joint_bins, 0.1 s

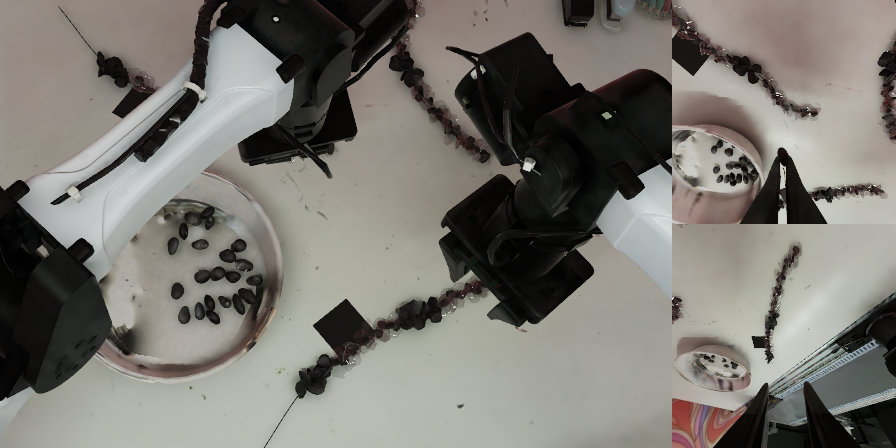R joints 28 84 78 -86 -11 78, 193 -172 171, -12 14 -98, -79 -62 1, 35. L joints -45 138 133 -80 -8 -57, 366 -20 95, 17 3 -98, 22 -98 1, 5. Camera 1 2 853, 34 -8 -94, -4 -100 7

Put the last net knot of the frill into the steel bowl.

128 128 128 128 128 128 99 128 114 109 135 127 134 0
